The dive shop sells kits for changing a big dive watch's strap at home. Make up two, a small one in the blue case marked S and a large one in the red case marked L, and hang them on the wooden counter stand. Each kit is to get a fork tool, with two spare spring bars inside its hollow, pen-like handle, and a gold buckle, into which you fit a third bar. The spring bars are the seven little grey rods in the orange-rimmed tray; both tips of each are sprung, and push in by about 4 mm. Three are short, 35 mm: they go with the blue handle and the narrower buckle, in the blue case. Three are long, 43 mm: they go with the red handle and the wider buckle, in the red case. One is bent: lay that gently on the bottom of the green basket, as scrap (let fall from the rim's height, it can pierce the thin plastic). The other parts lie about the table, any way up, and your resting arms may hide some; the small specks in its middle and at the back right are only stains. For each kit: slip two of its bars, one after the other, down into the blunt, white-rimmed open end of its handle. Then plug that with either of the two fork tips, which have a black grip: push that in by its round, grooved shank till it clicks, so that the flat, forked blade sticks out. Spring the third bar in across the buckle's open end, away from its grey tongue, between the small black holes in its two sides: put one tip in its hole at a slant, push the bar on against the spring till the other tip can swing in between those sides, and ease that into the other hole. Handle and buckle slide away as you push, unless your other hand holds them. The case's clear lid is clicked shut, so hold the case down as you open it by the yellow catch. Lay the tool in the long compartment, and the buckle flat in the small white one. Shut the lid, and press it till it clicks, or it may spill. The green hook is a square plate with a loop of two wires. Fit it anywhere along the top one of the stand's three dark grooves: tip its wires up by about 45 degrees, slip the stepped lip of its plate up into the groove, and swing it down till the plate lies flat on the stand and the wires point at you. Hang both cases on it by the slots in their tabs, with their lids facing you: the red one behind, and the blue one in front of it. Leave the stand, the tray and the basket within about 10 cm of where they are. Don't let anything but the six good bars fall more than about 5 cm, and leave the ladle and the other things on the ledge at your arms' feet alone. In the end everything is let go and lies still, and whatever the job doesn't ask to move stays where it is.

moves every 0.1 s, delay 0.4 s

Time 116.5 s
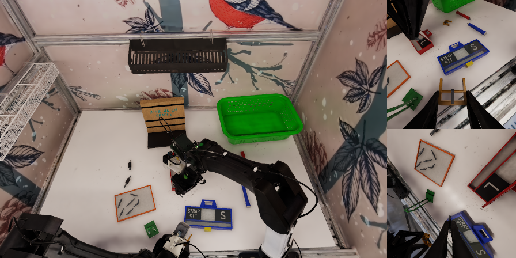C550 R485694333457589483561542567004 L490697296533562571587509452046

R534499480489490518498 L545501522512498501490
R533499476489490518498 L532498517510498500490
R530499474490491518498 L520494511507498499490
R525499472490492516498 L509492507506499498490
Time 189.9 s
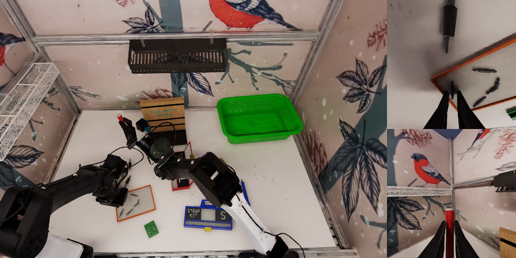C550 R430652388428458555560504580013 L424716332499600505599502484016

L500501502
hold
hold
hold
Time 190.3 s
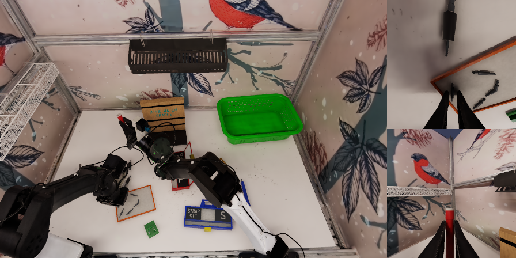C550 R430652388428458555560504580013 L424716333499600506599502485016

hold
L500496501502502500500
L501492503505504499500
L501492503505503499484
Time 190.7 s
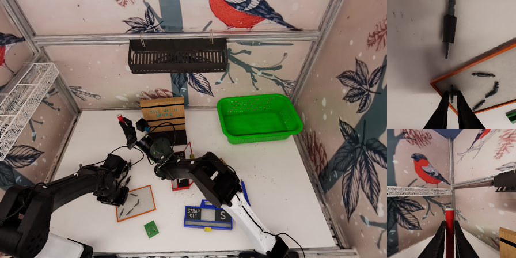C550 R430652388428458555560504580013 L424716333499600507599502485016

L501492504504503499484
L501493505503503500493
L501494504503503500500
L501494504503502500500
L500494504503502500500
L501478504502501497497
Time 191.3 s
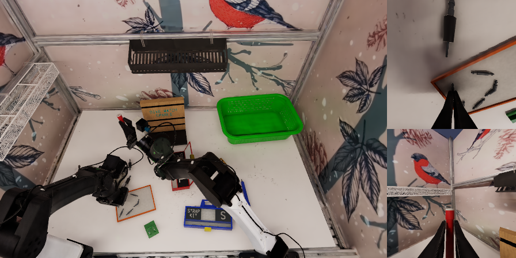C550 R430652388428458555560504580013 L424716333499600508599502484004

L503463504500500495497
L500459508506498490497
L496463512512494486497
L491469509514493484497
L492472509515493483497
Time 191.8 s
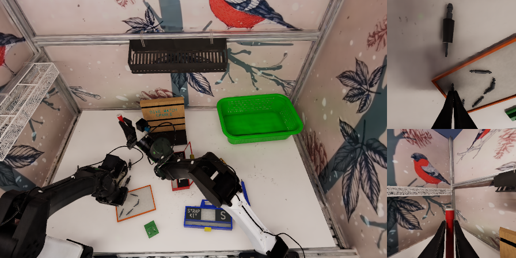C550 R430652388428458555560504580013 L424712334500600510598501483004

L495470513516495483497
L498467517518496483497
L499466520519496483497
L499466522520496483497
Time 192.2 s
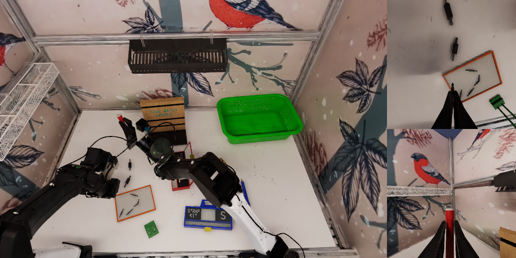C550 R430652388428459555560504580013 L421700338511596526599491491004

L500465523521497484497
L501462525522498484497
L503457527524499484497
L504452529526499484497
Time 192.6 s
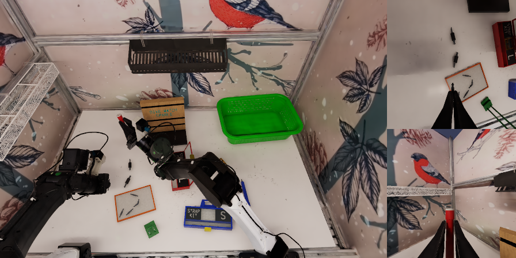C550 R430652388428459555560504580013 L417690342521588543597478497004

L506448530528499484497
L507445530529500485497
L509441532530501486497
L510437533531502487497
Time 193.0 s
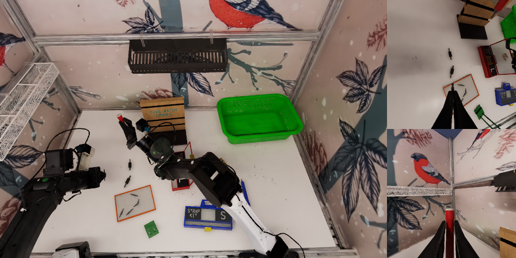C550 R430652388428459555560504580013 L415680348529574560594466497004

L512433535532503489497
L513429535533504490497
L516426537534506492497
L520424539535508494497
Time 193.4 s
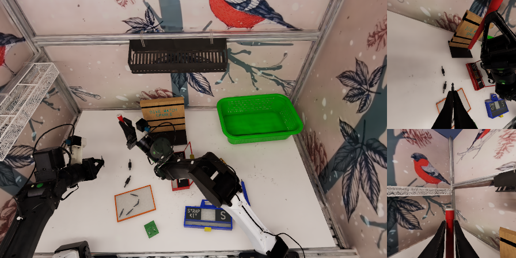C550 R430652388428459555560504580013 L416668355535554576590457489004

L524422543535510496497
L518431532530508498497
L519424532532509499497
L518433533529511500497
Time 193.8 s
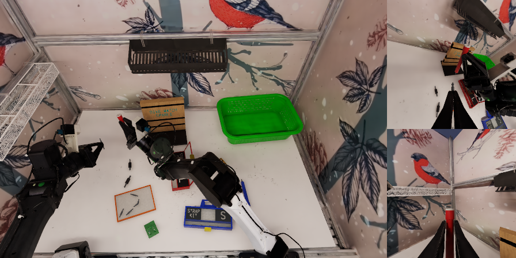C550 R430652388428459555560504580013 L419655365539533586587455478004

L520441538527513501497
L518452535523513502497
L516458525521512502497
L514467516518511502497
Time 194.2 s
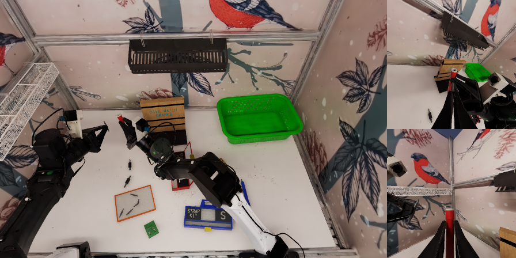C550 R430652388428459555560504580013 L423643376545515588584460464004

L512474510516509502497
L510482508514508502497
L509483506513507502497
L508483503512506502497
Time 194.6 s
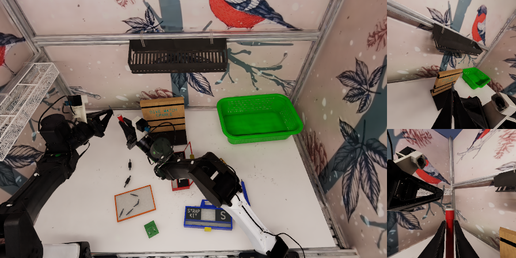C550 R430652388428459555560504580013 L426639386553506585580464453004

L507484500512504502497
L506486499511503502497
L506491498510503502497
L507497498508503502497
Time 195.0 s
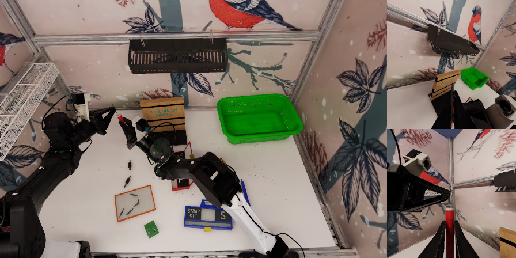C550 R430652388428459555560504580013 L427640389556504583578465448004

L507498498507503501497
L507495499507503501497
L505493500507503501497
L505492500506503501497
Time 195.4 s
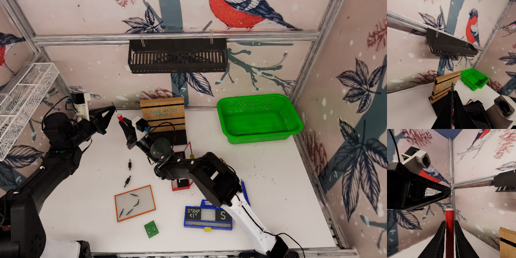C550 R430652388428459555560504580013 L428639388557501582578468447004

L505493500506503501497
L505493500506503501497
L505494500505502501497
L504494499504502501497
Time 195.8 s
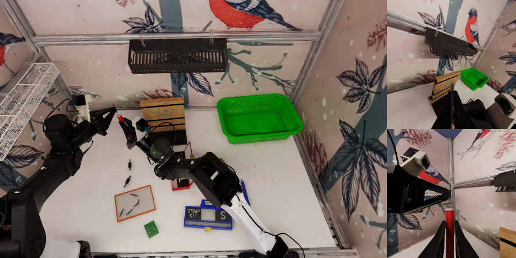C550 R430652388428459555560504580013 L428640388557501582578469446004

L502495499503501500497
L500496499
hold
hold
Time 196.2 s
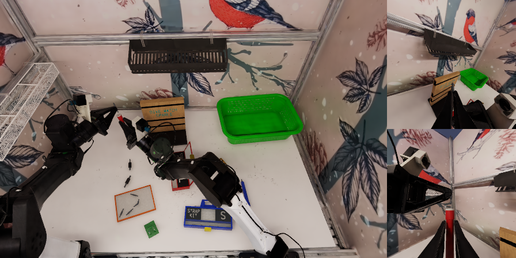C550 R430652388428459555560504580013 L429639388559498581577471443004

hold
hold
L499502501
hold
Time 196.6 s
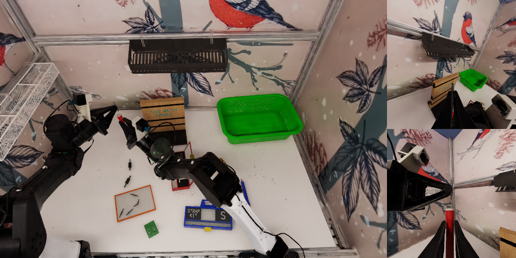C550 R430652388428459555560504580013 L429638388559497580577473442004

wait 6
L499504500
L498507499500500500497
L498509498
L499509498502501501497
L500503498503501501497
L501501498504501501497
L501502497503501501497
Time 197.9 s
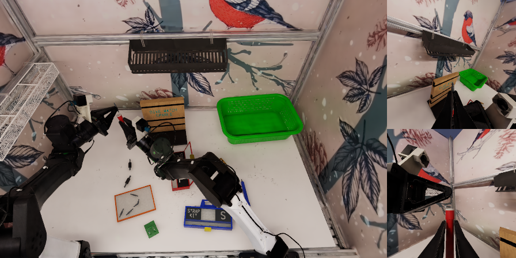C550 R430652388428459555560504580013 L429640388559498581577471443004

L502505497
L502507497
L502505498
L501504499
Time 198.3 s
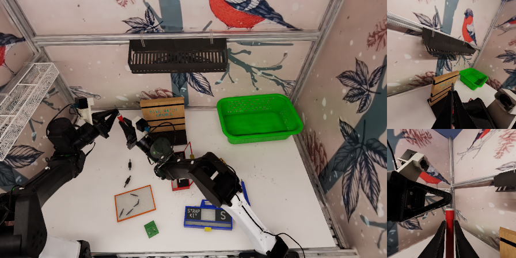C550 R430652388428459555560504580013 L429642388559497580577472442004

L501502499
L501503499
L502503499
L502504499
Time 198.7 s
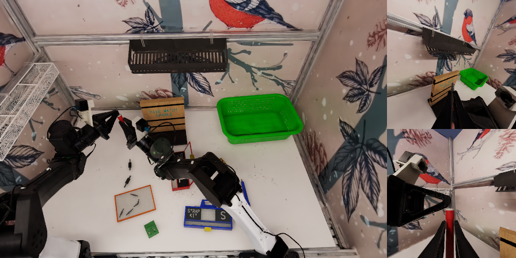C550 R430652388428459555560504580013 L429643387559496581577473442004

L501503499
L501503499
L501501499
L502501498
L501501499
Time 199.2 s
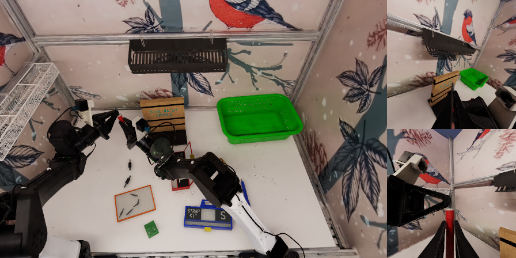C550 R430652388428459555560504580013 L429643387559496581577473442004

hold
hold
L502500499
hold
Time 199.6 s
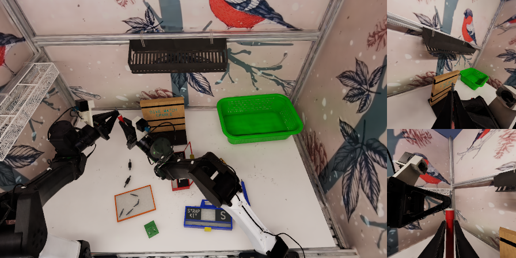C550 R430652388428459555560504580013 L429644387559496581577473442004

L501499499500501500514
L500499499500500500508
L500499499500500500506
L498499501
L498499502
L498499502
